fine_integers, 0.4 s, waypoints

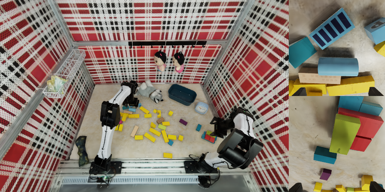R 214 -413 109, 19 27 -94, -94 33 -9, 78. L 430 160 69, -1 0 -100, -16 -99 0, 74. Camera -119 52 888, 63 0 -78, 0 -100 -1
21424,-41267,10858,-16477,22879,1566,7832,43040,16016,6908,31275,-2579,-154,7381

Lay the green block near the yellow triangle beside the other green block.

23724,-27786,10664,-24262,17250,-258,7850,43027,16020,6893,31278,-2579,-174,7474
